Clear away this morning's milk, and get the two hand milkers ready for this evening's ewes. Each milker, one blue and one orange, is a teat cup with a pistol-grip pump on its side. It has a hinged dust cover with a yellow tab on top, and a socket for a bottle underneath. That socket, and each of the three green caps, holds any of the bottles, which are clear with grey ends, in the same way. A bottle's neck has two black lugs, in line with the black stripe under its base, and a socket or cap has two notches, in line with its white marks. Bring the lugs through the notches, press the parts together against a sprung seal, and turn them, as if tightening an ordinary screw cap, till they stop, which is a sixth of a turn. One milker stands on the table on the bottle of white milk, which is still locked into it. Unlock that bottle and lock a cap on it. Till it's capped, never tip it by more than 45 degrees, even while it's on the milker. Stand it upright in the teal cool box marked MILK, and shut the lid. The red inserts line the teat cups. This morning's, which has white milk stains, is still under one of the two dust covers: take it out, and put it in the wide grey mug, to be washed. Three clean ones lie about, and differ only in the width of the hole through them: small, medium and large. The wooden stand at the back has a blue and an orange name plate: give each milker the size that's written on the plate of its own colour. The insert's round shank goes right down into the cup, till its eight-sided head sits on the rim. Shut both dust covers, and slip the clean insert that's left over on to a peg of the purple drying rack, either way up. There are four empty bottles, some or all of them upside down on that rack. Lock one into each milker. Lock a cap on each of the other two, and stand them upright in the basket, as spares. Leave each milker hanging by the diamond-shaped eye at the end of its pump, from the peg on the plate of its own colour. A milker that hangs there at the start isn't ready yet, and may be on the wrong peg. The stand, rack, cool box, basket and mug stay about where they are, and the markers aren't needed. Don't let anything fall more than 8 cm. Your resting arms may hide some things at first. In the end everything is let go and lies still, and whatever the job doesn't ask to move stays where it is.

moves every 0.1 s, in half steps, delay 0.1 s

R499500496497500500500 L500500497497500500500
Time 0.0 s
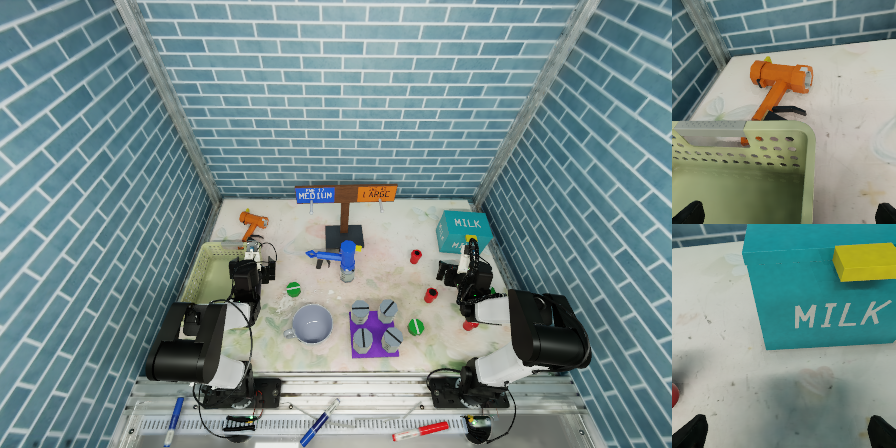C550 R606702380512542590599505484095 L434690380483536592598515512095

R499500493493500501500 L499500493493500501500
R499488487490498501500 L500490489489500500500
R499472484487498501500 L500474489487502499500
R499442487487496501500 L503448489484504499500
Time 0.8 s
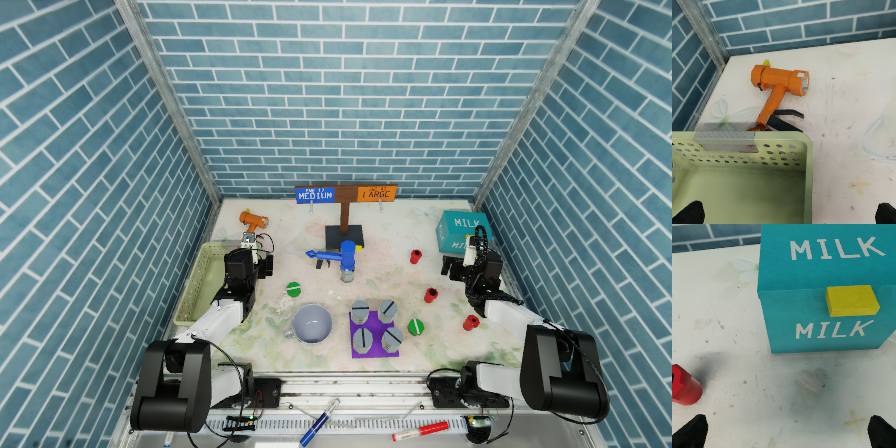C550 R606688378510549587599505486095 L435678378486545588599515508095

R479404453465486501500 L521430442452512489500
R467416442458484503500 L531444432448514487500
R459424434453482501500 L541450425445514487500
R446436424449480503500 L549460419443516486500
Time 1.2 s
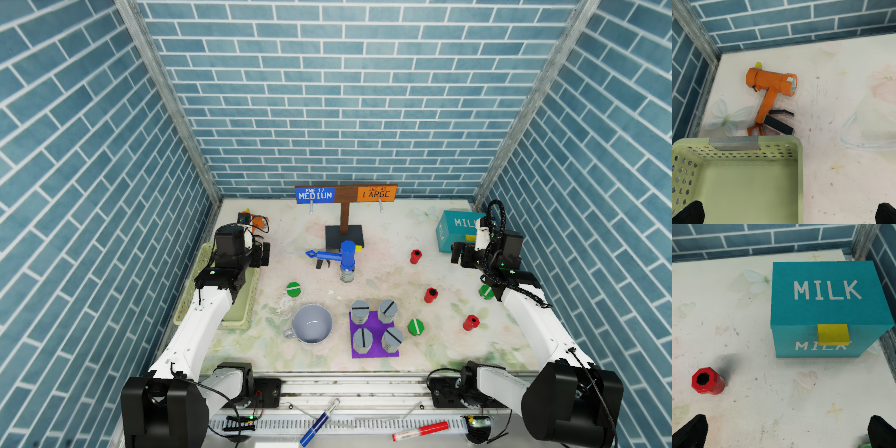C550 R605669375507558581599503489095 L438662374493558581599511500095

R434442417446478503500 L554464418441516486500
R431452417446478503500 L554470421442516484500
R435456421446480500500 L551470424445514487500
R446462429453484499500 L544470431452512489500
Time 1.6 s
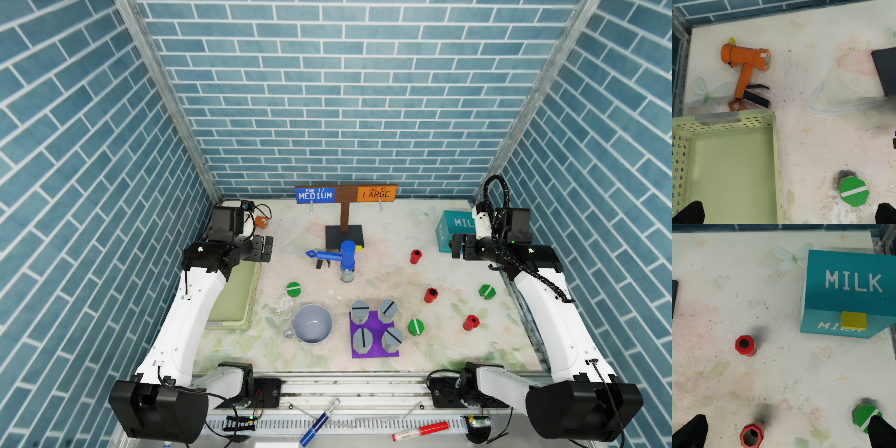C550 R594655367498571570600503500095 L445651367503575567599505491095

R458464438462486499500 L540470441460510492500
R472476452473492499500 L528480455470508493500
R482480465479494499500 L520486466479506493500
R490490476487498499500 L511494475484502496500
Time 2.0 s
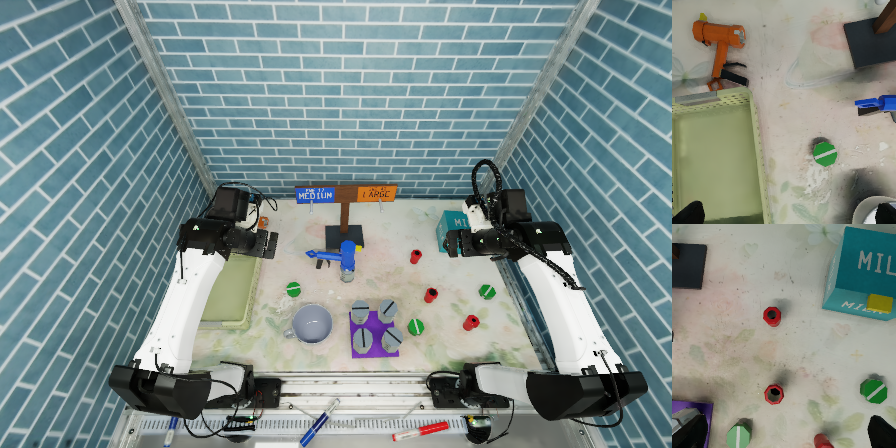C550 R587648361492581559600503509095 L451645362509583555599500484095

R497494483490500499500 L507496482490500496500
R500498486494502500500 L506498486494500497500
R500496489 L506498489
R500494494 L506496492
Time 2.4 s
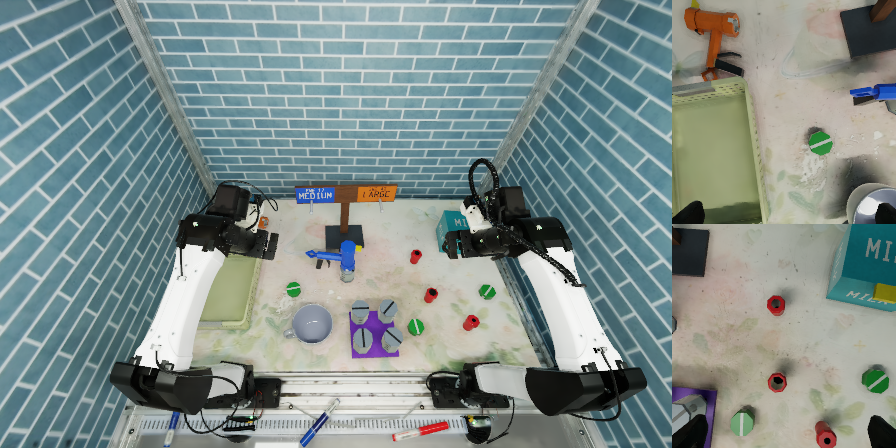C550 R586648359492583555599503510095 L451645361509585551599499484095

R500494494 L506496492
R499492496 L504496493
R500494497 L503496494
L501496499
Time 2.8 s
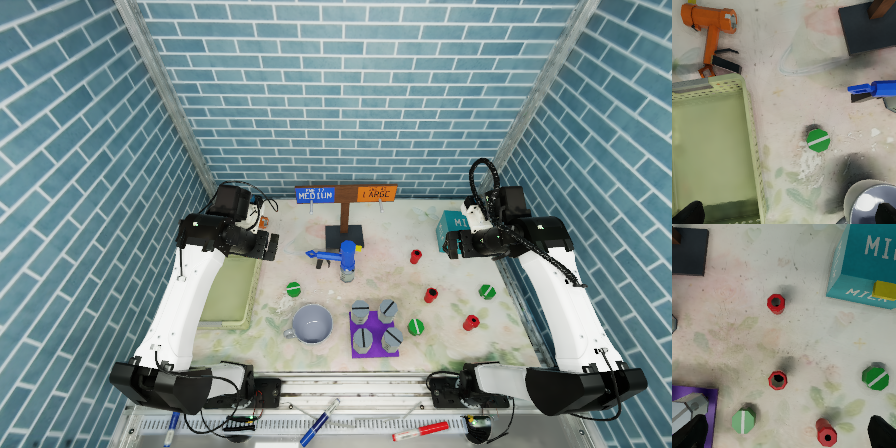C550 R586647359492583555600504509095 L451645360510586550599498484095

L501496499
L500496500
hold
hold
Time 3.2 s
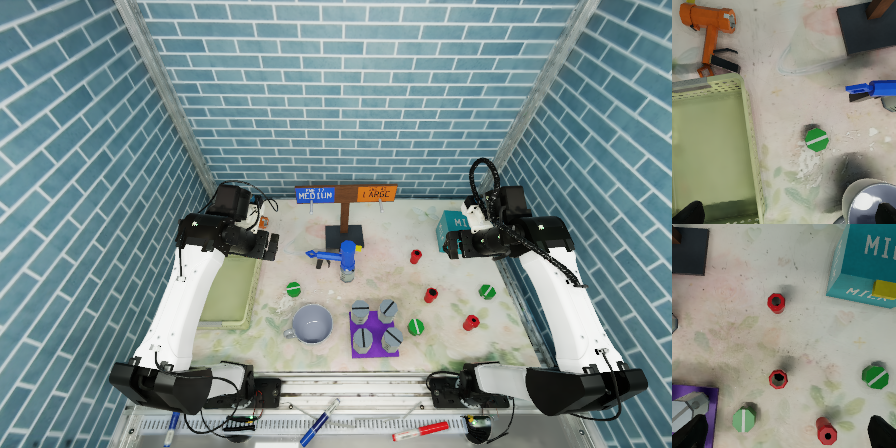C550 R586647358492584554600504509095 L452645360510586550599497484095

hold
R487500507503492500500
R475502511504484501500
R453506518507470504492
R436510524511460506492
R419518527513450507489
R409526528511446508493
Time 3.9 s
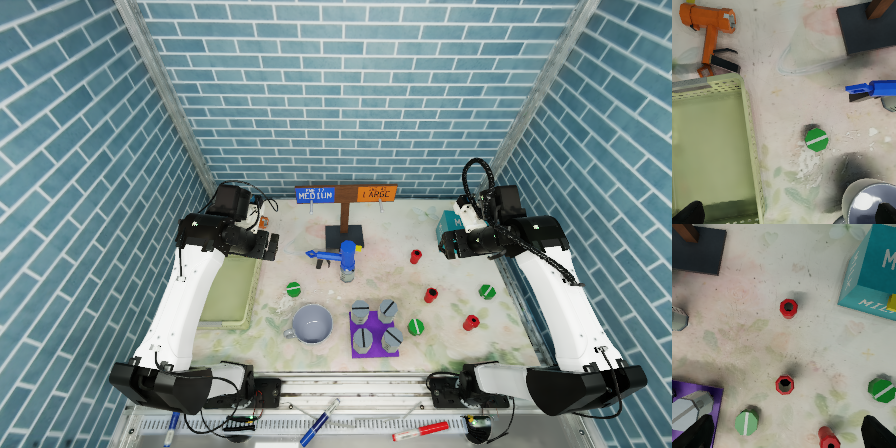C550 R581647360486582555598504520086 L452645360510586550599497484095

R405526530511444508490
R405526530513444510493
R404526528513442510490
R404526525514442511493
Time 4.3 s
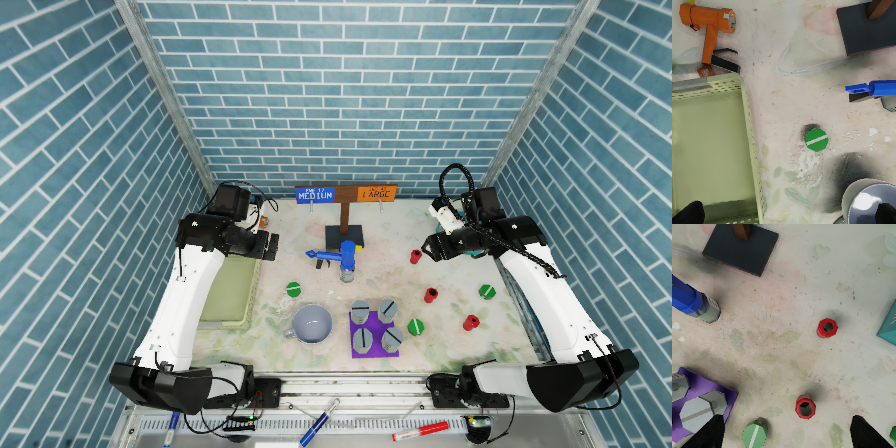C550 R568651362470580552590506543073 L452645360510586550599497484095

R404524525514442511500
R404524523514442511500
R404524520514442511500
R404524517513440513500
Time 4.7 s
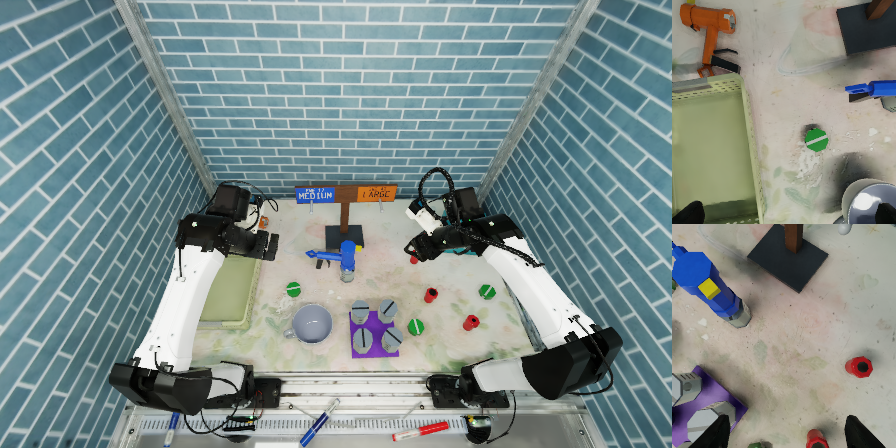C550 R556655366455577546577506564068 L452645360510586550599497484095

R405524516513440513500
R405524513513440513500
R405518513514440514500
R404508514516440516500
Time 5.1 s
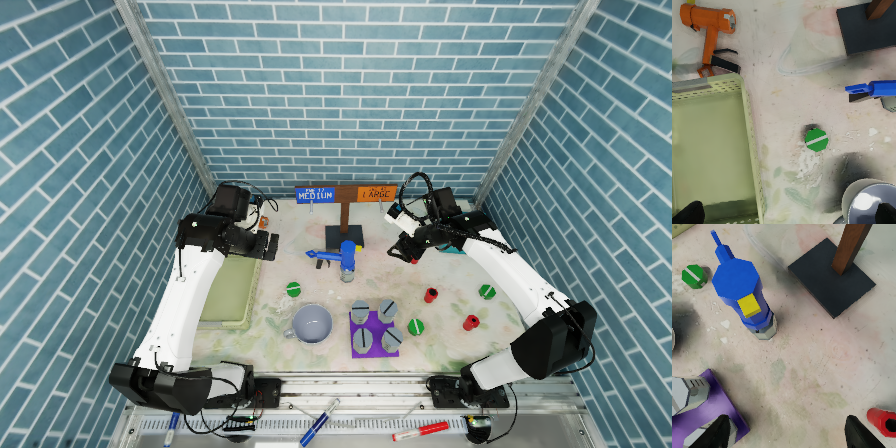C550 R544662368443575534558507581068 L452645360510586550599497484095

R407500514517442517500
R414498513516446516500
R431496504514454514500
R442496501511462514500
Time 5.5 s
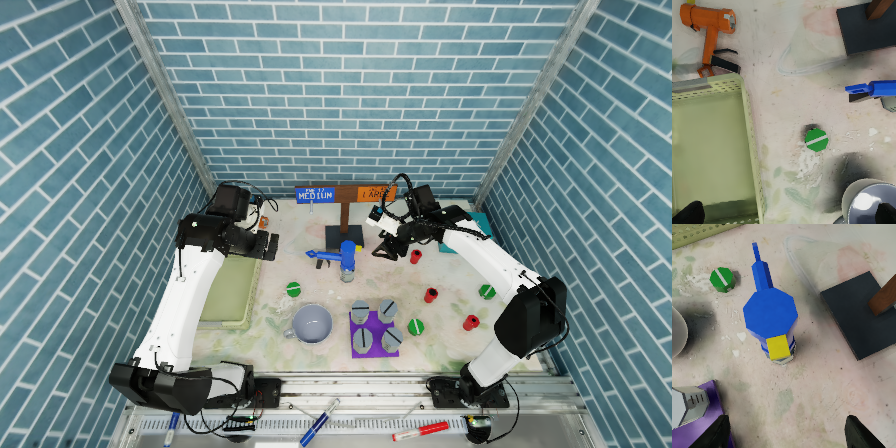C550 R532665371434572522537505593068 L452645360510586550599497484095

R452496500508468511500
R455496500507472513500
R459498499504476510500
R465500496504478510500
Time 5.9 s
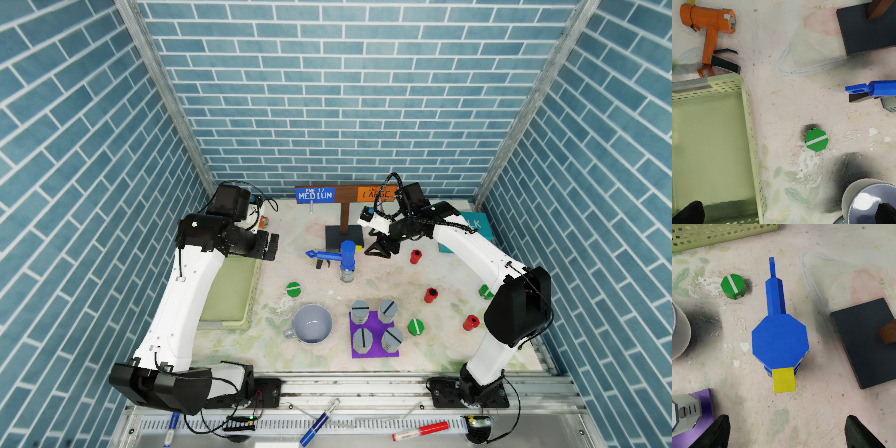C550 R527666372430570516526503597068 L452645360510586550599497484095

R470496496503482508500
R473496496501484510500
R473496496500486508500
R470500496500486508500
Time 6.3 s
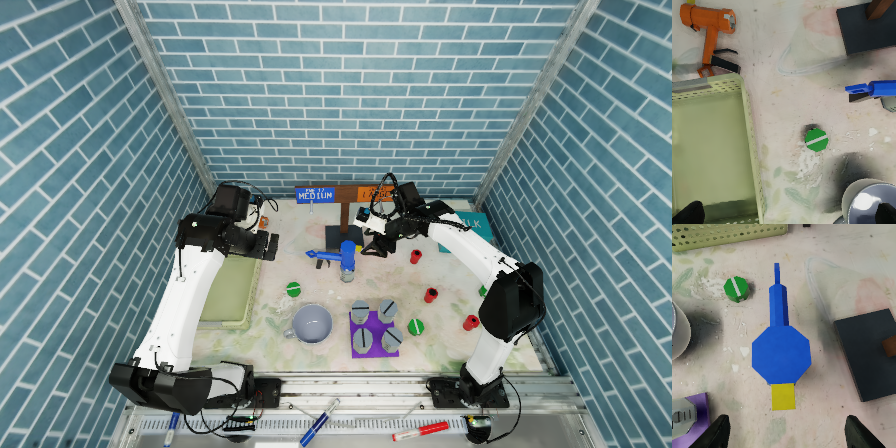C550 R524667373429569514521502598068 L452645360510586550599497484095

R473500493500486508500
R479498490499488507500
R483494492500490508500
R486492492500490508500
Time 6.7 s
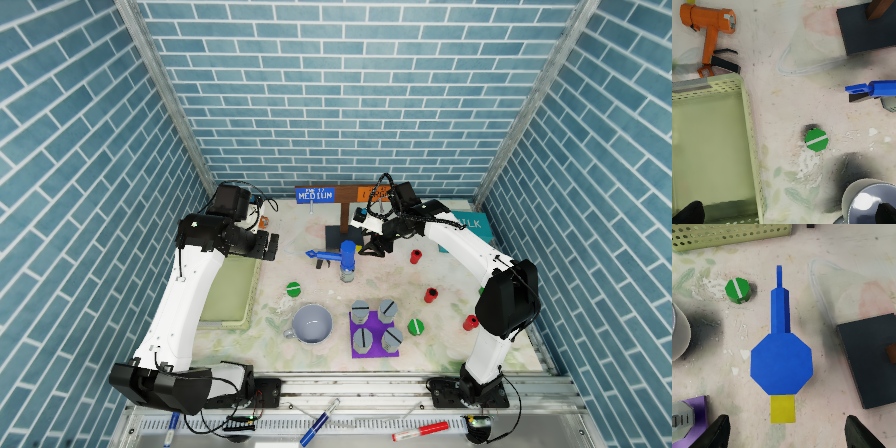C550 R523668374429569512519502598068 L452645360510586550599497484095

R487494490500490508500
R487494490500490508500
R489496492500492506500
R492498494499494504500
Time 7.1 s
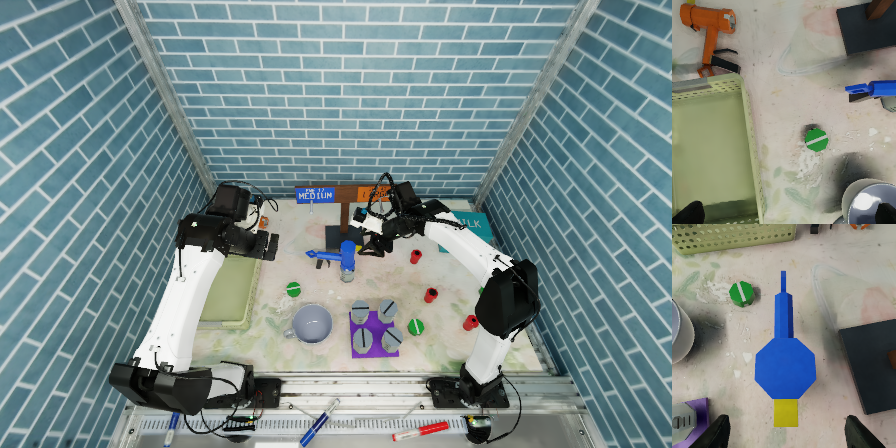C550 R522667373427568511517503599068 L452645360510586550599497484095

R494500497
hold
hold
hold
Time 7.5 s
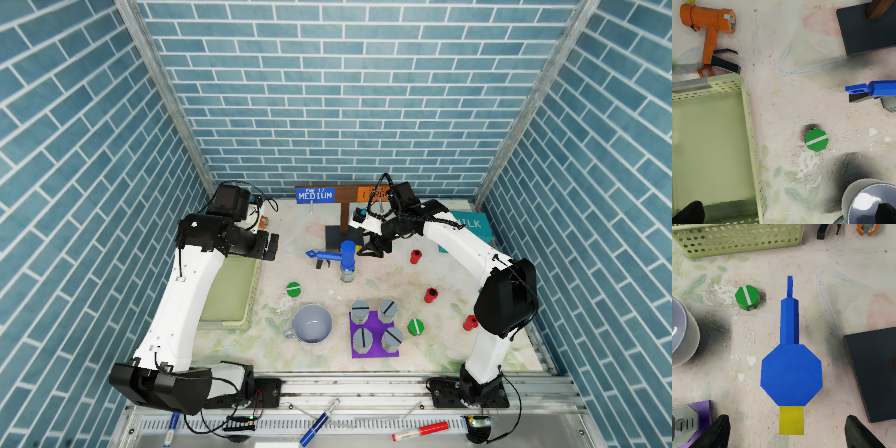C550 R521667372426567509515503599068 L452645360510586550599497484095

hold
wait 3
R497504503
R493508507499504499500
R480520511
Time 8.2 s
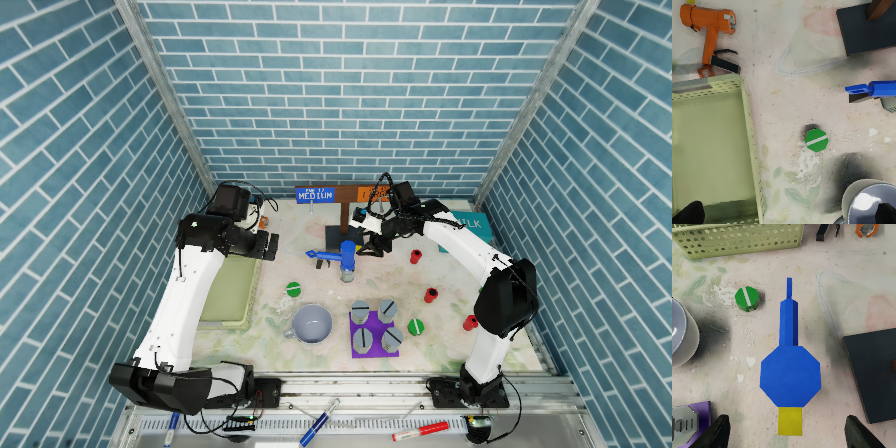C550 R521667373426566509514503599068 L452645360511586550599497484095

R472528514497506497500
R469532517500506497500
R473530518500506497500
R480524520503508497500
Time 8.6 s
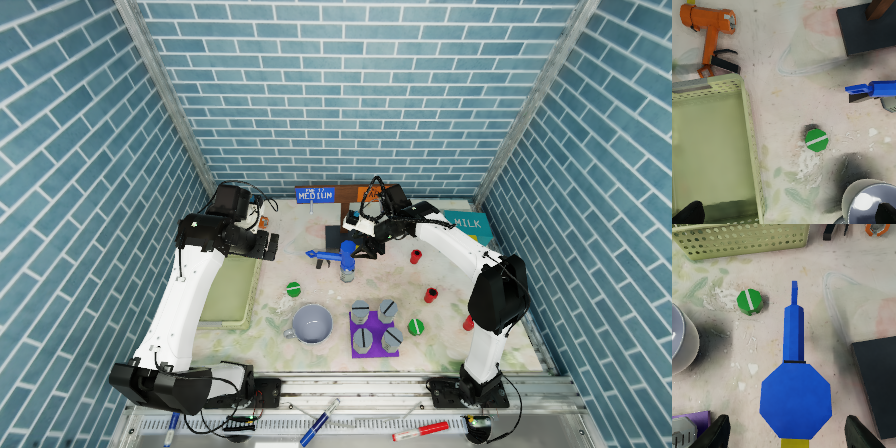C550 R516671373426567506513505599068 L452645360511586550599497484095

R490518518503508497500
R493516516503508497500
R494518511501506496500
R493524510500506494500
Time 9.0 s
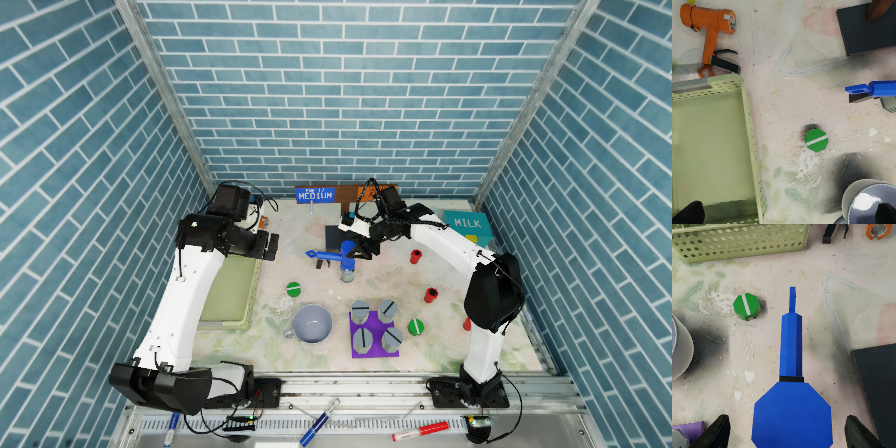C550 R513672374425566507513505599068 L452645360511586550599497484095

R494528508500506494500
R496526507500506494500
R499522507500506494500
R501522507499506496500
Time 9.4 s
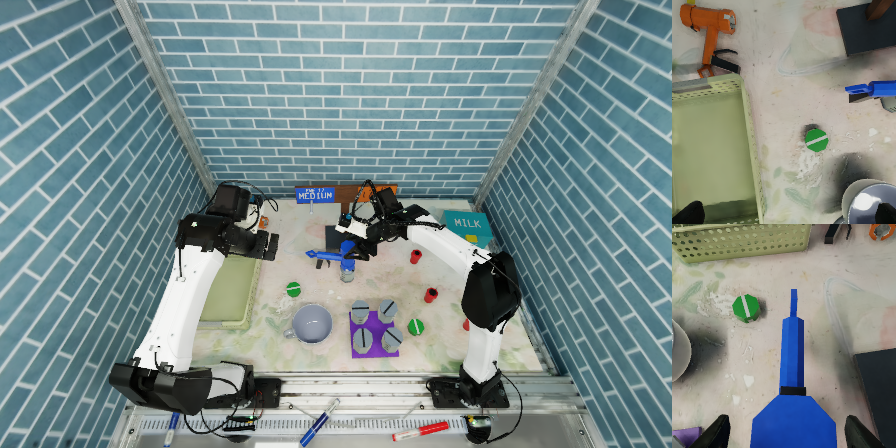C550 R511674374425566506512504599068 L452645360511586550599497484095

R503522506497508494500
R506520506499508496500
R506518506500508494500
R507520504500506494500
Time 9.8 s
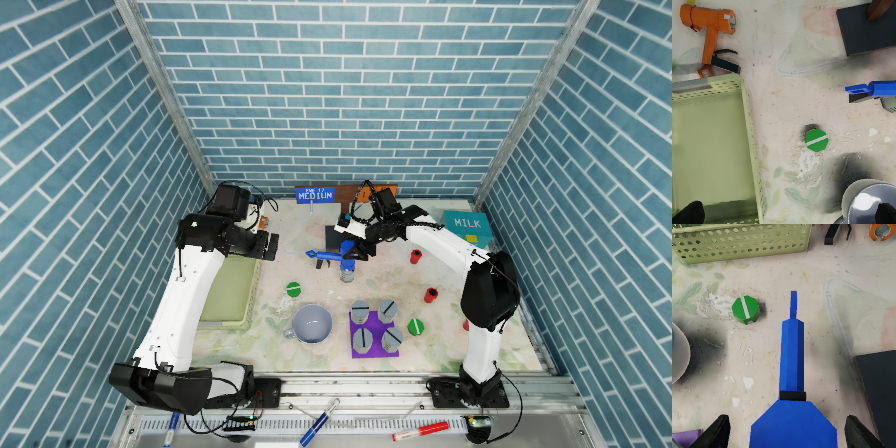C550 R511674374425566506512504599068 L452645360511586550599497484095

R508520503499506493500
R508516503497506494500
R506510503
R504506501
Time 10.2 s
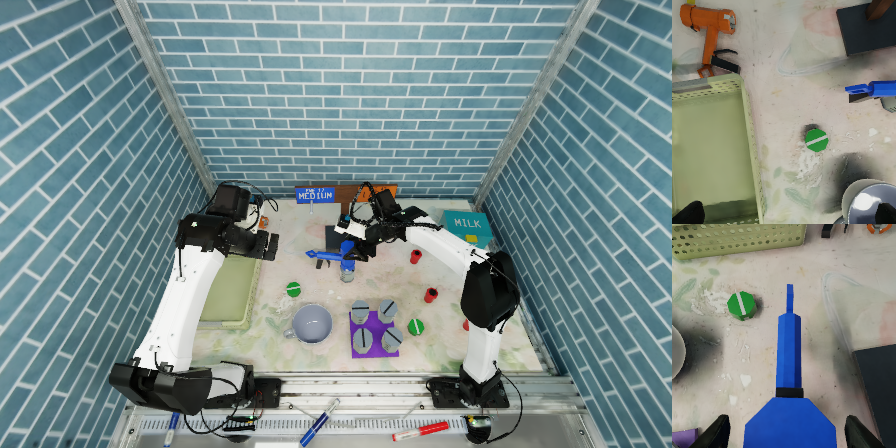C550 R511676374426567508515504599068 L452645360511586550599497484095

R503506500
hold
hold
R499498501501500501460
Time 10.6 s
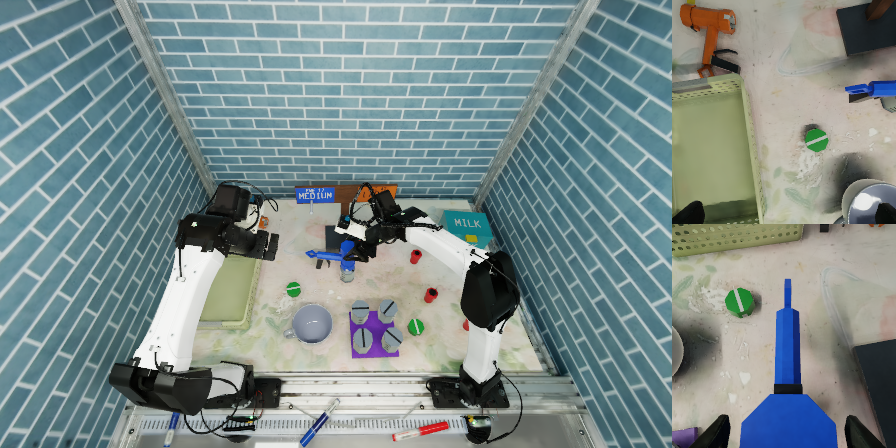C550 R512677374427568508516505599068 L452645360511586550599497484095

R500498500501500501460
R500498500500498500460
R500498500500498500460
R499498499500498500460
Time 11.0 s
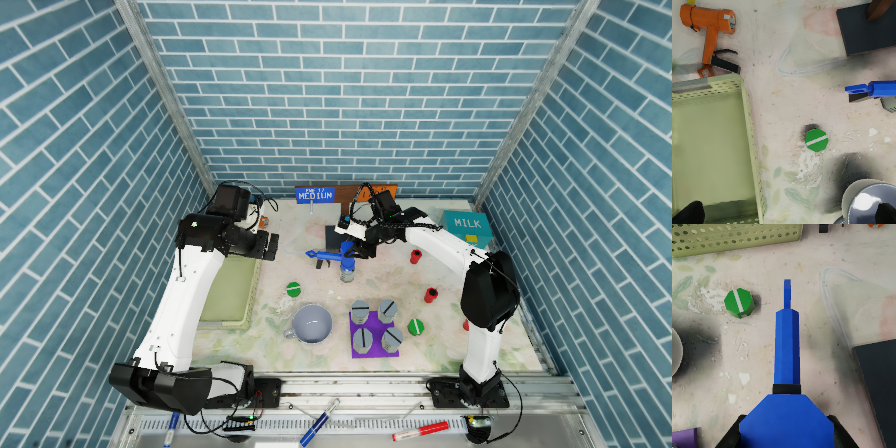C550 R512677374427568508516505599045 L452645360511586550599497484095

R500498500500498500460
hold
hold
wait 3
R501498510503514503490
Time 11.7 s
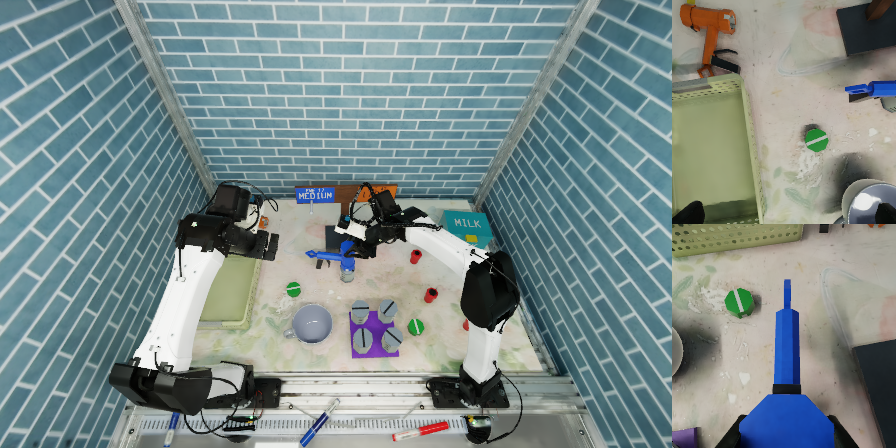C550 R512677374427568508516505599046 L452645360511586550599497484095

R504496518504530504490
R506496520504546504490
R508496517506554500490
R511496517506560500490
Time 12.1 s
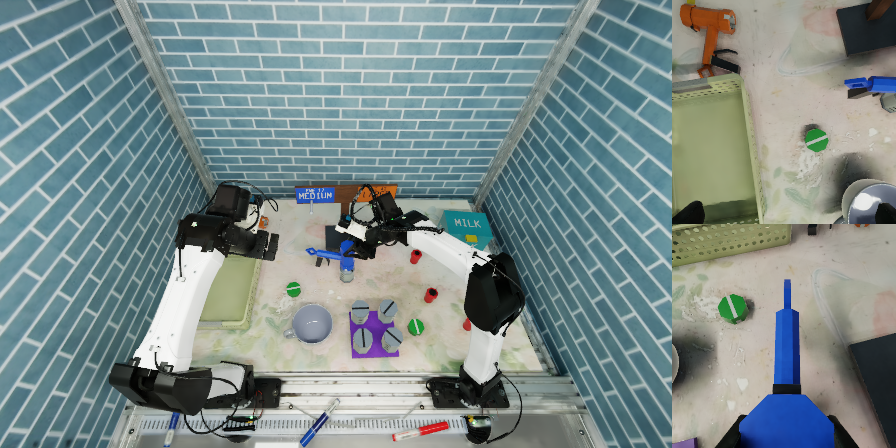C550 R511677375427567515525506597046 L452645360511586550599497484095

R514496520506564500490
R517494520503566500490
R520494520503568500490
R524496518503568500490
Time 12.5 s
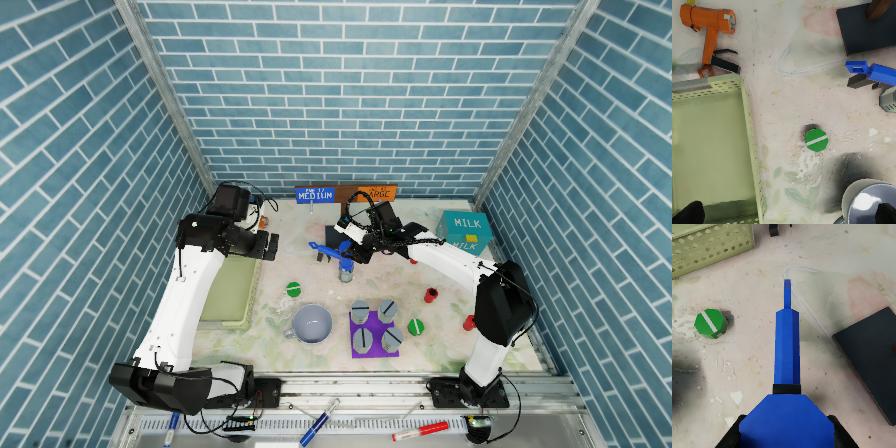C550 R510677375433567532547504588046 L452645360511586550599497484095

R527496516504568501490
R528496514503568503490
R530496513503570503490
R531496511501570501490
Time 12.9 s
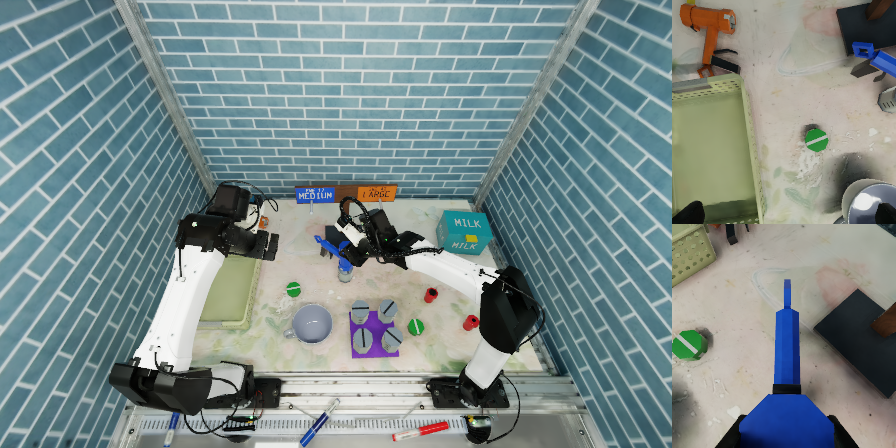C550 R510677376443567548568504573046 L452645360511586550599497484095

R534496508501570501490
R535496507501568501490
R534498506501566501490
R525496503503552500490
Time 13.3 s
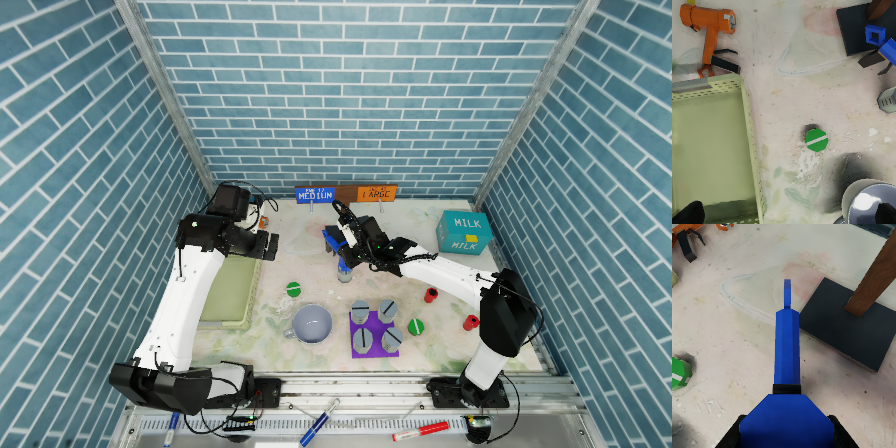C550 R510677377458567562585504553046 L452645360511586550599497484095

R518496501503538500490
R510496501503526500490
R508498503503518500490
R507498504501514501490
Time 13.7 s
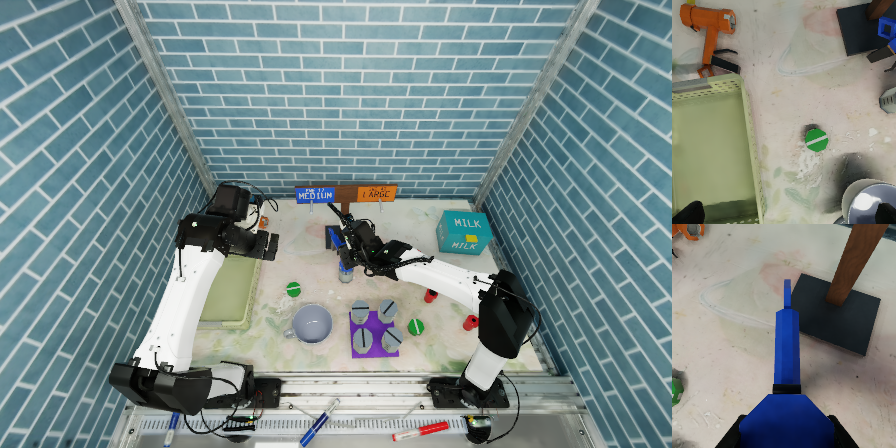C550 R511677377467566567591504541046 L452645360511586550599497484095

R507498504501512501490
R507498504501510501490
R506498503503510500490
R506498503503510500490
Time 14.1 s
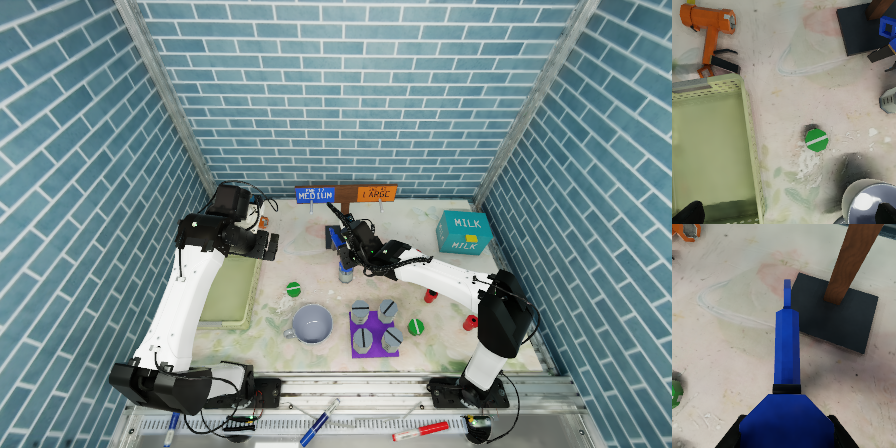C550 R511677377468566568592504539046 L452645360511586550599497484095

R506498503503508500490
R506496503
R506496503
R506496503
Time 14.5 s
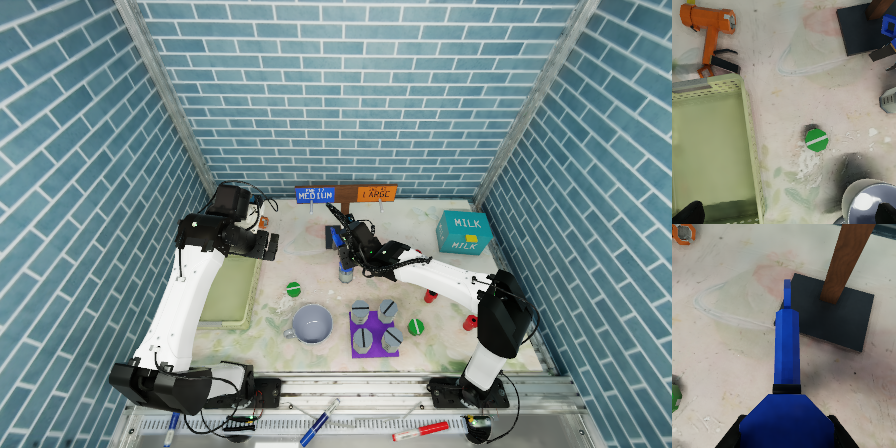C550 R511677377470566569593504536046 L452645360511586550599497484095

R503498503
R503498503
R503498503
R503498503
hold
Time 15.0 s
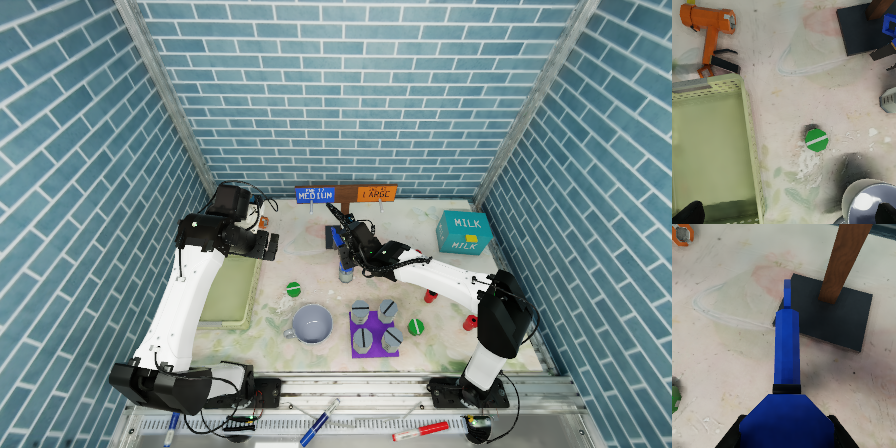C550 R511676377471566569593504535046 L452645360511586550599497484095

hold
R503504497499500499490
R503508494497498497490
R504514493496498496490
R504520490494498494490
R499518490494486494490
R494518489493476493490
R493520487493464493490
R493518484493456496490
R494518483493450499490
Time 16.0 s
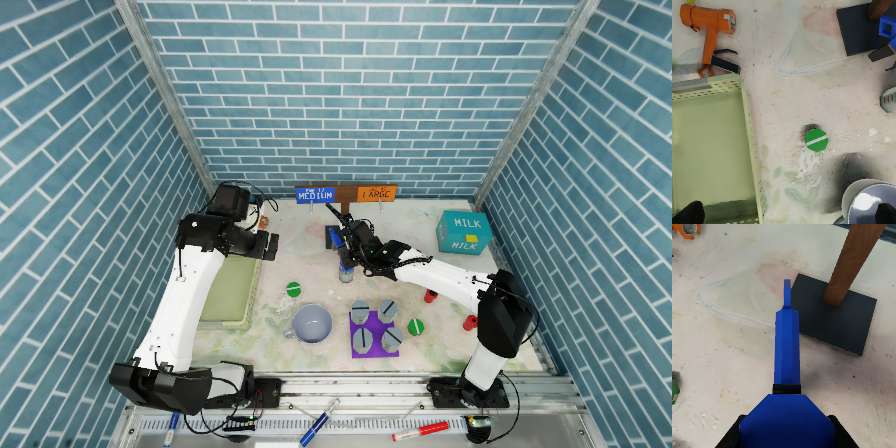C550 R511677377467567567591502542046 L452645360511586550599497484095

R496518479493448499490
R496516479493446499490
R496518476493444499490
R494518475493444499490
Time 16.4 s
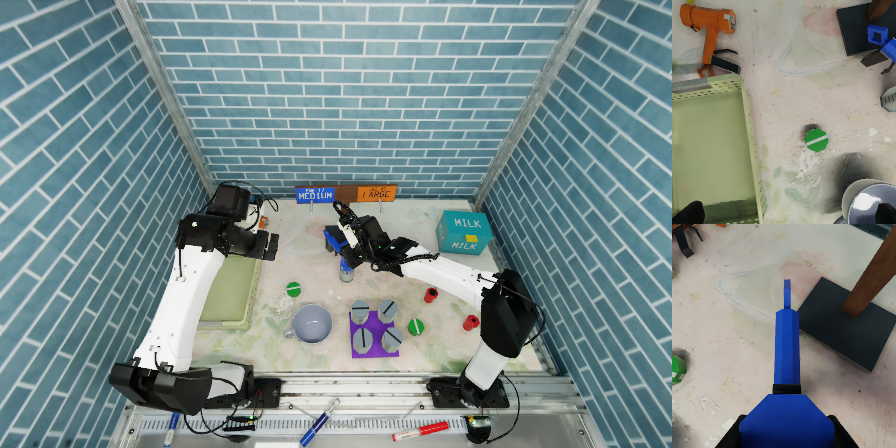C550 R511677377455567559581502559046 L452645360511586550599497484095

R494516472493442499490
R496516470493442499490
R496516470493444499490
R496516470493444499490
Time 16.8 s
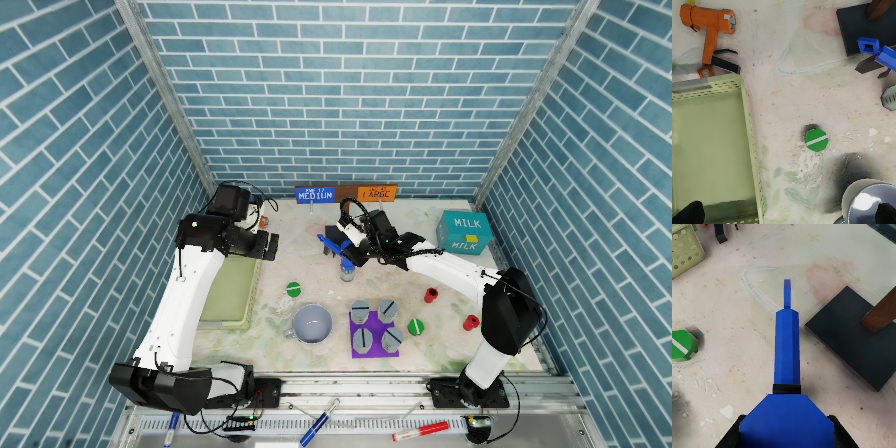C550 R512677376444567548566501575046 L452645360511586550599497484095

R496516470493444499490
R496516473492444497490
R496516473492444497490
R499516473490444499490
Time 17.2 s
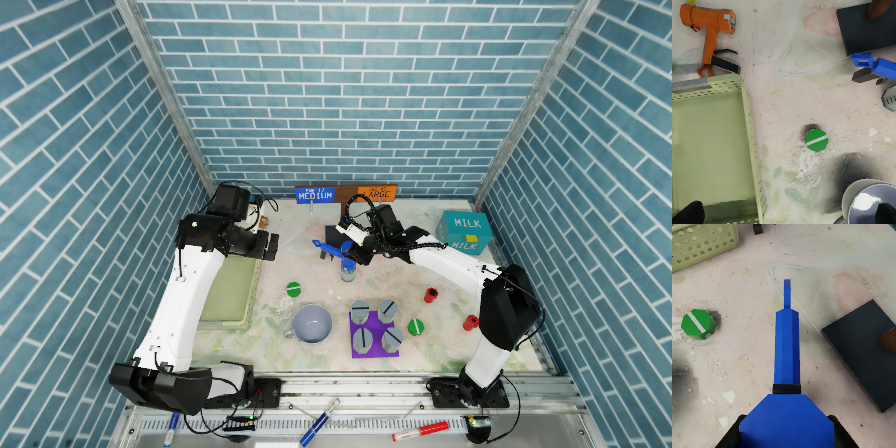C550 R512677375435567535548500588046 L452645360511586550599497484095

R500516472492444500490
R501516473492446500490
R501516473492446500490
R503516472492446500490
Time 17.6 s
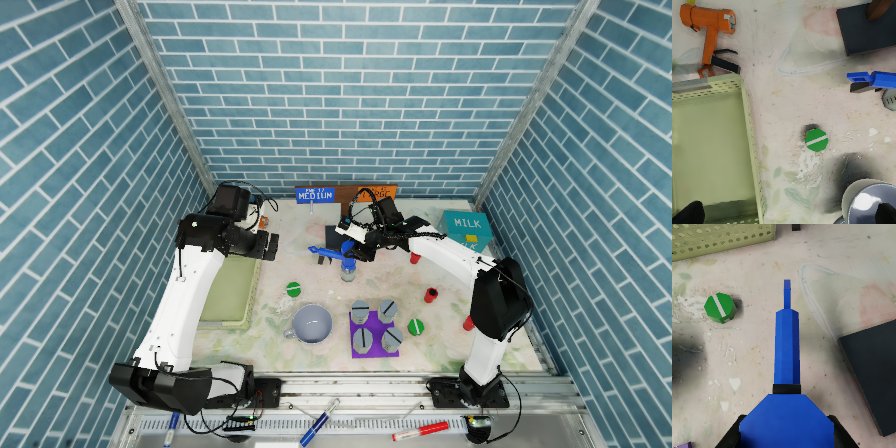C550 R512677375429568519527500596046 L452645360511586550599497484095

R503514472492446500490
R504514470492446500490
R506514469492446500490
R504514473490452501490
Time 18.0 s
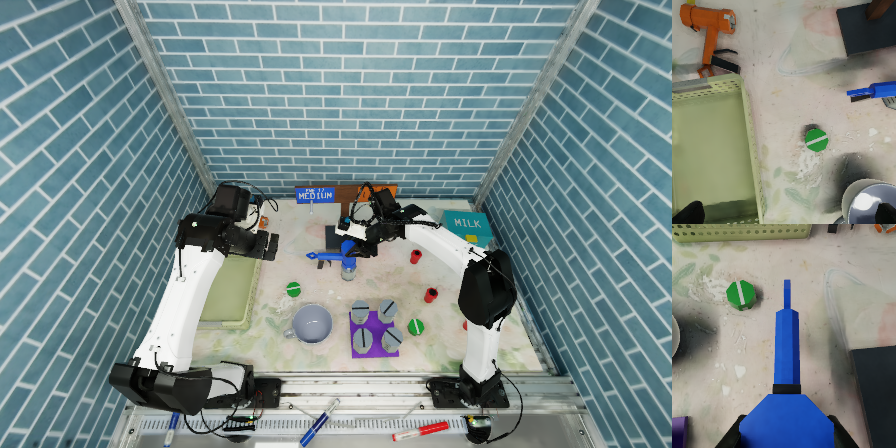C550 R512677375428569504505500600046 L452645360511586550599497484095

R504512479489458503490
R501510484487472504490
R499506490489484506490
R496502484490490507490
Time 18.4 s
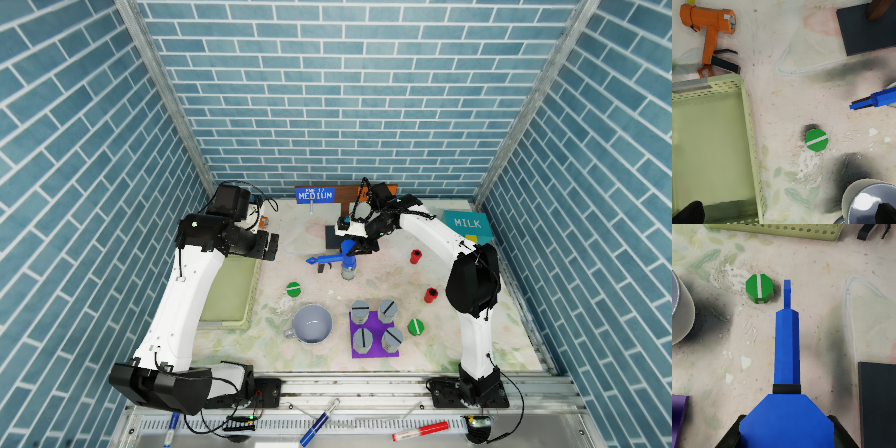C550 R513677375429570492489500599046 L452645360511586550599497484095

R494498480493494507490
R496490479494494508490
R496480479496494510490
R497470477499494510490
R497460477500494511490
R499452476503494514490
R499444473506494514490
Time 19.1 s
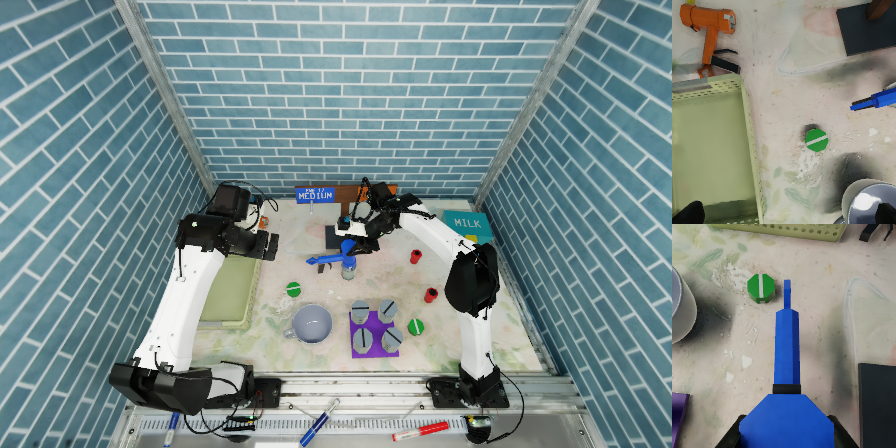C550 R513677375429570492488500599046 L452645360511586550599497484095

R497440475506494514490
R496436476507494516490
R496438479506494517490
R493440479506494517490
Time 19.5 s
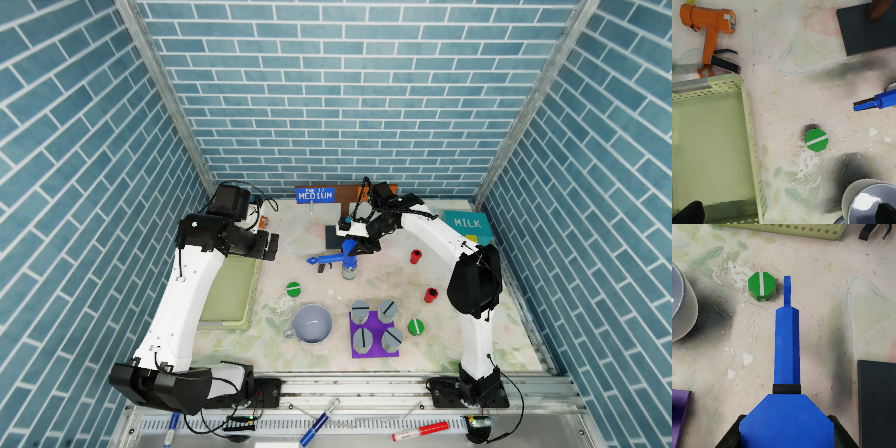C550 R514676374430571493488499599046 L452645360511586550599497484095

R492440477504492518490
R490440479504492518490
R490440479504492518490
R490440479504492518490
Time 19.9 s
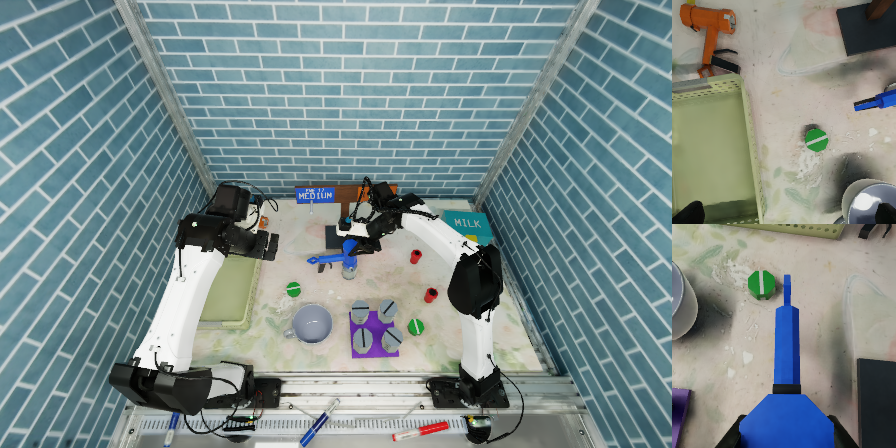C550 R514676374430571493489498599046 L452645360511586550599497484095

R489442480504492518490
R487458482500494517490
R489482486494494511490
R490504493493496507490
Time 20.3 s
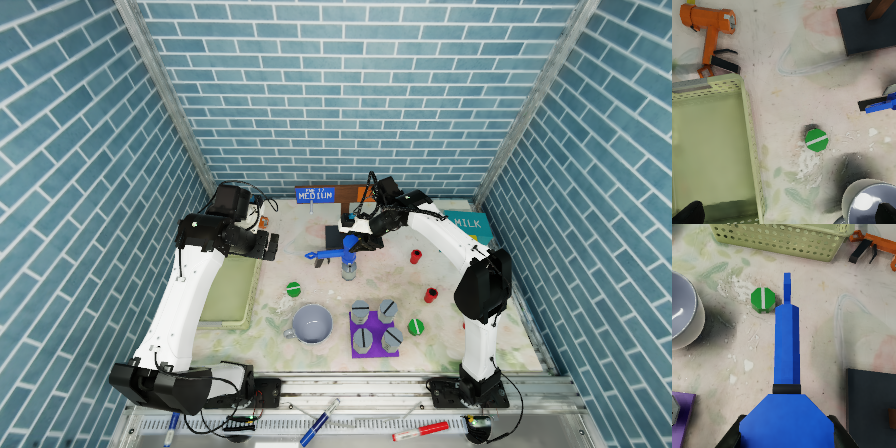C550 R514667372426567495487493599046 L452645360511586550599497484095

R494512497494498503490
R497514500
R499516501
R500516503
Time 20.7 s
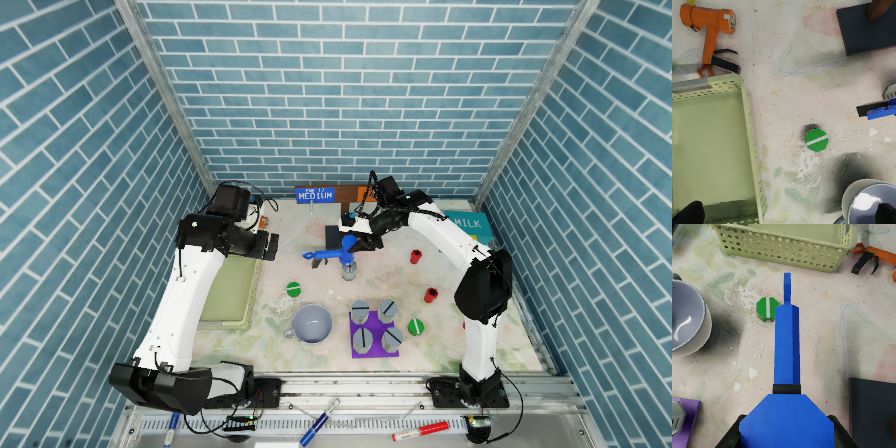C550 R513666371424565493485494599046 L452645360511586550599497484095

R499516504
R499514504
R499512504
R500508503
